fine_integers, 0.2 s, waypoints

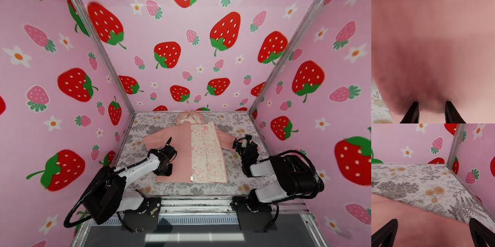R 358 -347 103, 92 -30 -24, -28 -95 13, 95. L 166 195 32, 0 0 -100, -6 -100 0, 33. Camera -52 63 799, 64 0 -77, -1 -100 0
35809,-34727,10327,22709,-2031,17342,9520,16600,19477,3248,-31363,1010,75,3282

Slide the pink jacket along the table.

35810,-34731,10338,22704,-2035,17345,9520,14437,17008,3058,-31380,-1316,182,0
